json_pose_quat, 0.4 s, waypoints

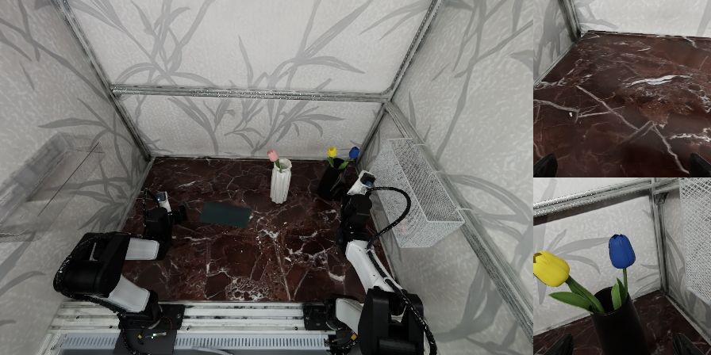R 396 -373 265, 96 -26 -3, -26 -94 -22, 71. L 384 336 78, 90 25 -36, 25 -97 -5, 93. Camera -86 -54 865, 63 -2 -78, 0 -100 3
{"right": {"position": [0.396, -0.373, 0.265], "rotation": [0.014, 0.695, -0.173, 0.698], "gripper": 0.071}, "left": {"position": [0.384, 0.336, 0.078], "rotation": [0.091, -0.821, -0.088, -0.556], "gripper": 0.093}}

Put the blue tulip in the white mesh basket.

{"right": {"position": [0.396, -0.374, 0.275], "rotation": [0.013, 0.685, -0.175, 0.707], "gripper": 0.070}}
